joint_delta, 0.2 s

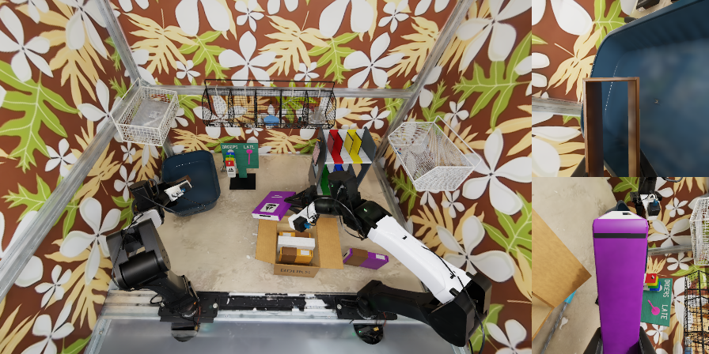R joints 33 68 61 -23 -32 -90, 253 -33 279, 32 84 -44, 44 28 85, 22. L joints 29 90 45 15 34 78, 415 425 146, 90 -15 -42, -44 -42 -80, 26. Camera -130 44 880, 63 0 -77, 1 -100 1

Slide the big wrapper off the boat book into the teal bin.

R500500500500500500478 L500504497504494489495
